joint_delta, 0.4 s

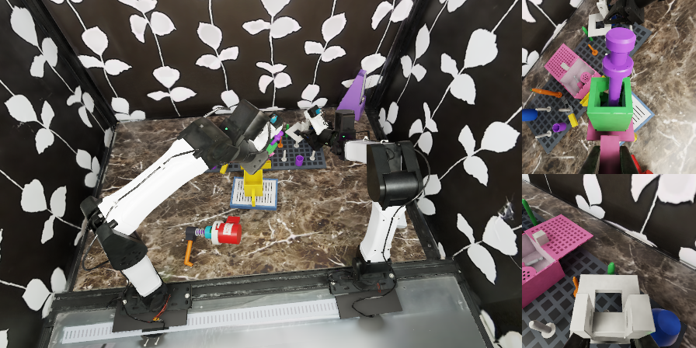R joints -2 110 64 15 -32 -21, 510 -212 119, 72 53 -46, 61 -79 4, 31. L joints -54 99 110 -65 -13 6, 287 -19 298, 50 -34 -79, -76 -61 -22, 13. Camera -160 3 880, 55 -4 -84, -9 -100 -1

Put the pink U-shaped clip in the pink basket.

R501554453596494514469 L500500500500500500487
